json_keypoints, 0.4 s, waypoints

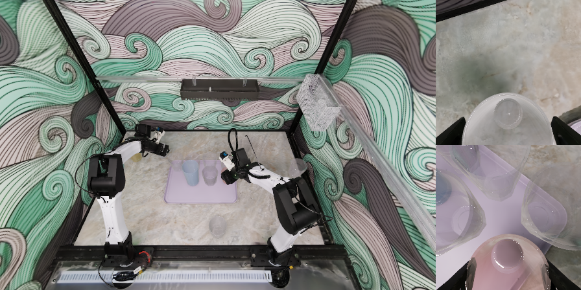R 361 -121 78, 44 37 -82, 64 -77 0, 72. L 537 264 69, 54 -20 -82, -34 -94 0, 89. Camera -130 -64 879, 65 0 -76, 0 -100 0
{"right": {"points": [308.5, -164.7, 176.2, 331.4, -85.4, 77.5, 390.9, -156.1, 77.8]}, "left": {"points": [472.6, 287.8, 167.2, 518.4, 213.3, 68.7, 555.5, 315.3, 68.6]}}

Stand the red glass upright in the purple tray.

{"right": {"points": [307.0, -165.1, 174.2, 332.4, -88.5, 75.6, 387.2, -154.8, 75.7]}, "left": {"points": [473.2, 288.2, 166.9, 519.2, 213.5, 68.7, 556.6, 315.2, 68.6]}}
